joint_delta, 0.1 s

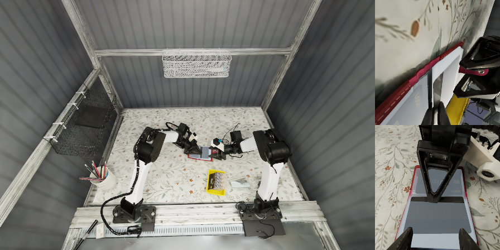R joints 8 115 47 9 -58 -56, 334 -106 24, 13 88 -45, 99 -14 0, 52. L joints -29 134 85 -22 56 -29, 339 -38 15, -25 -81 -53, -4 -54 84, 6. Camera -148 42 876, 64 -1 -77, -2 -100 -1

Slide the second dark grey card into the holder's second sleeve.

R501511495493536497500 L507497508523469496499
